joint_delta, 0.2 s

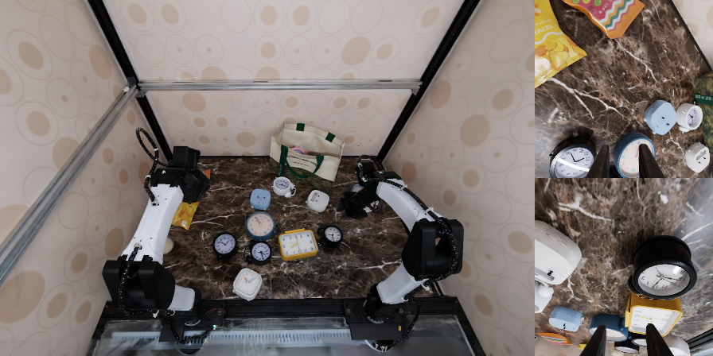R joints 4 95 75 -65 -19 82, 312 -233 131, 7 33 -94, -97 -18 -13, 33. L joints -2 83 82 -59 1 -48, 356 290 240, 51 -4 -86, 62 -68 40, 23. Camera -123 68 882, 64 -2 -77, -1 -100 1

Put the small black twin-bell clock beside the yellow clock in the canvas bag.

R494481418498492557501 L500500500500500500501
